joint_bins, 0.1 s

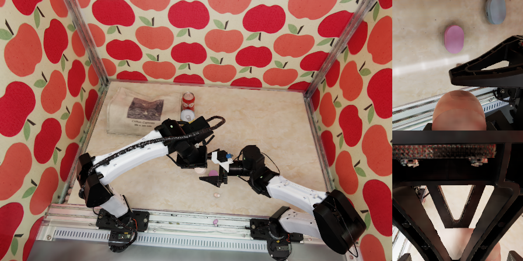R joints 41 68 24 29 -47 -12, 162 0 185, 3 99 -16, 100 -2 2, 79. L joints -55 88 88 -72 11 -56, 160 16 206, 1 -35 -94, -2 -94 35, 41. Camera -182 24 974, 54 1 -84, 6 -100 2

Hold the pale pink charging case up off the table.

128 128 128 128 128 128 222 128 128 128 128 128 128 94
